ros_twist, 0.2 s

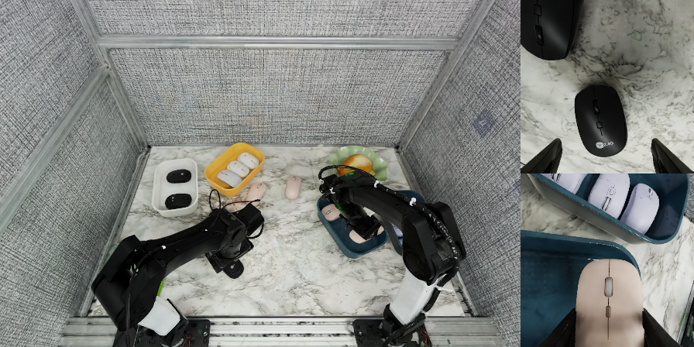R 277 -278 102, -2 -57 -82, -85 -43 32, 55. L 203 158 66, 13 11 -99, 62 -79 0, 81. Camera -130 69 881, 63 -1 -77, 0 -100 1

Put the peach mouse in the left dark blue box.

right_twist: {linear: {x: -0.001, y: 0.000, z: -0.015}, angular: {x: 0.01, y: 0.00, z: -0.01}}
right_gripper: {position: 0.036}
left_twist: {linear: {x: 0.000, y: 0.000, z: 0.000}, angular: {x: 0.00, y: 0.00, z: 0.00}}
left_gripper: {position: 0.081}
